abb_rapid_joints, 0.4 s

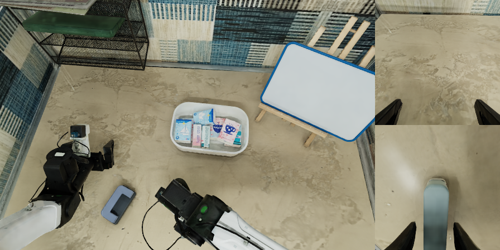R joints 58 104 71 -48 0 -4, 194 -5 45, 6 12 -99, 87 -48 0, 51. L joints 1 89 26 34 1 1, 391 310 59, 86 0 -51, 0 -100 0, 93. Camera 145 -3 762, 42 4 -91, 8 -100 -1
T_ROB_R: MoveAbsJ [57.8,104.1,70.9,-48.4,0.4,-3.9], vmax, fine, tool0;
T_ROB_R: g_MoveTo 50.8;
T_ROB_L: MoveAbsJ [0.9,89.2,25.8,34.1,0.9,0.6], vmax, fine, tool0;
T_ROB_L: g_MoveTo 92.7;

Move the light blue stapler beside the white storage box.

T_ROB_R: MoveAbsJ [57.7,105.3,68.4,-44.1,0.5,-3.3], vmax, fine, tool0;
T_ROB_R: g_MoveTo 49.8;
